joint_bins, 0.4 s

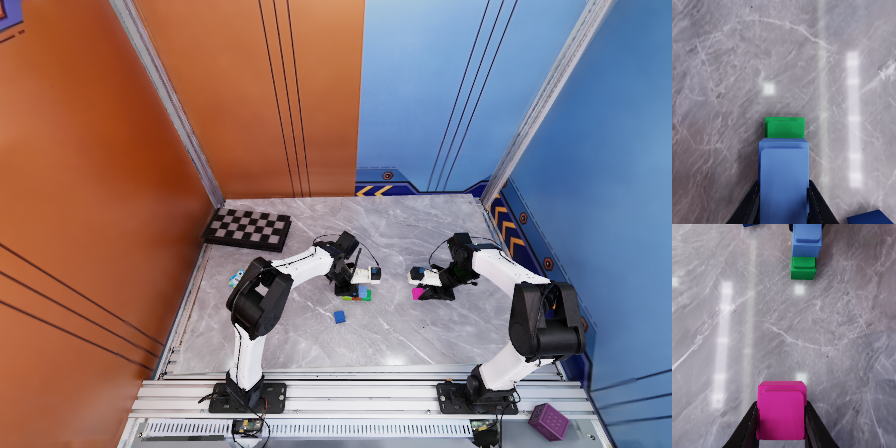R joints 3 96 60 -55 -35 -89, 275 -197 80, -2 57 -82, 100 1 -1, 31. L joints -37 114 79 -40 21 52, 302 7 43, -3 -43 -90, -100 2 2, 31. Camera -121 59 900, 64 1 -77, 1 -100 -1

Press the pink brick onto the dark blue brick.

128 128 128 128 128 128 53 129 132 127 124 125 128 52
